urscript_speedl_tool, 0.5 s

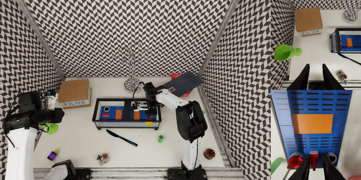R 79 818 468, -17 98 4, 1 -4 100, 31. L -383 624 356, -1 81 58, 100 1 0, 30. Camera 889, 0 78 63, 100 1 0

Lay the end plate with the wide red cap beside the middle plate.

speedl(in_tool([0.070, -0.006, 0.008, 0.02, 0.26, 0.00]), a=5) # right
rq_move(172) # right
speedl(in_tool([0.000, 0.000, 0.000, 0.00, 0.00, 0.00]), a=5) # left
rq_move(174) # left
